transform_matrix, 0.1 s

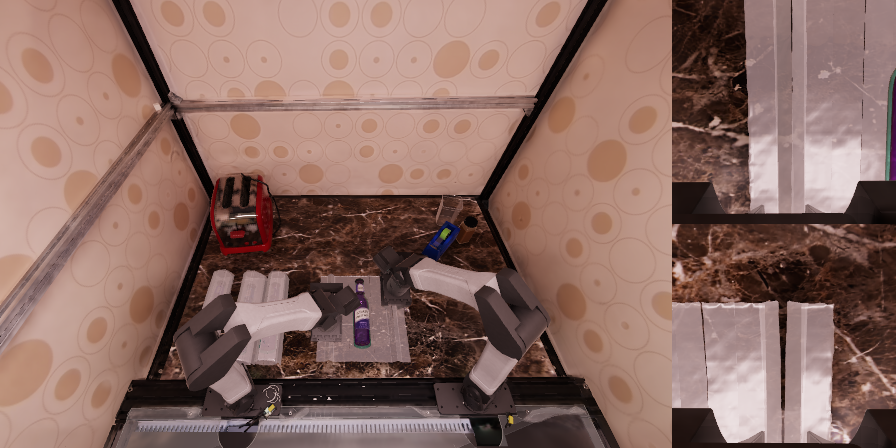R 249 -121 15, 24 0 -97, -2 -100 0, 36. L 149 84 15, 27 -2 -96, -2 -100 1, 36. Camera -125 62 876, 64 -1 -77, -1 -100 0
right matrix: 0.970 -0.017 0.243 0.249 -0.018 -1.000 -0.001 -0.121 0.243 -0.004 -0.970 0.015; gripper: 0.036
left matrix: 0.963 -0.025 0.269 0.149 -0.020 -1.000 -0.020 0.084 0.269 0.013 -0.963 0.015; gripper: 0.036

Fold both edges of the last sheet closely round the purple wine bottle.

right matrix: 0.970 -0.033 0.243 0.249 -0.031 -0.999 -0.014 -0.111 0.243 0.007 -0.970 0.012; gripper: 0.016
left matrix: 0.967 -0.023 0.252 0.148 -0.021 -1.000 -0.009 0.077 0.252 0.003 -0.968 0.010; gripper: 0.016
